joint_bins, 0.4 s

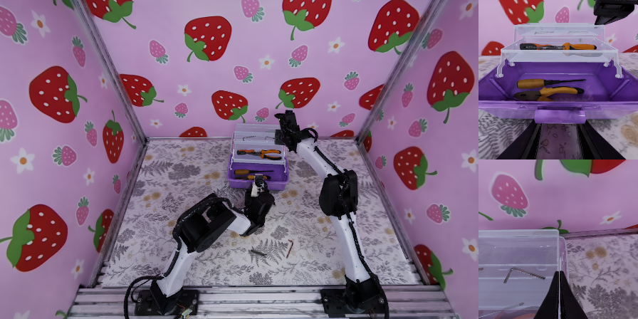R joints 19 144 136 -35 16 16, 636 -142 135, 75 -5 -65, -8 -100 -2, 3. L joints -50 125 60 41 -43 -16, 416 -11 51, 95 -7 -30, -7 -100 0, 45. Camera -117 65 880, 64 0 -77, -1 -100 -1

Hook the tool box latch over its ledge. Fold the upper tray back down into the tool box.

134 91 74 144 132 132 0 128 128 128 128 128 128 89
